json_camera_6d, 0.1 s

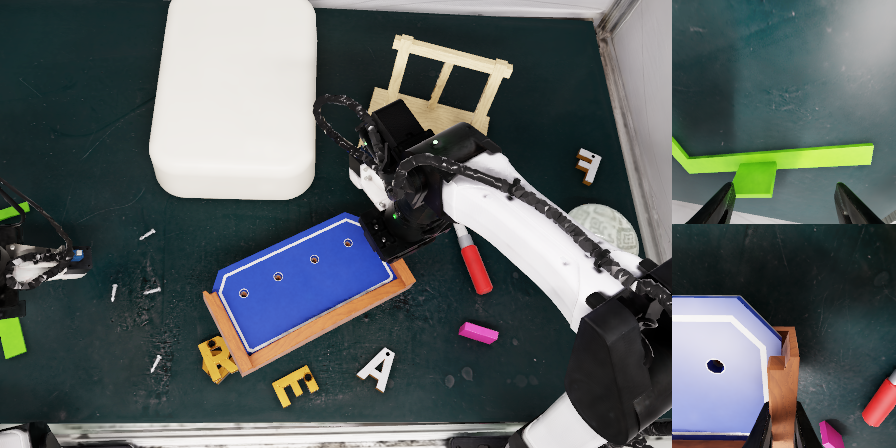R 72 30 812, -17 39 90, 86 -39 33, 15. L -435 80 797, -21 31 93, 18 94 -28, 71. Camera 860, 7 -38 -92
{"right": {"position": [0.072, 0.030, 0.812], "rotation": [-0.487, -0.832, 0.268, 0.856, -0.393, 0.335], "gripper": 0.015}, "left": {"position": [-0.435, 0.080, 0.797], "rotation": [0.961, -0.111, 0.254, 0.182, 0.943, -0.278], "gripper": 0.071}}

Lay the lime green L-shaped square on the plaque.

{"right": {"position": [0.061, 0.024, 0.818], "rotation": [-0.365, -0.895, 0.257, 0.913, -0.289, 0.289], "gripper": 0.000}, "left": {"position": [-0.468, 0.056, 0.796], "rotation": [0.916, -0.179, 0.360, 0.272, 0.936, -0.225], "gripper": 0.072}}
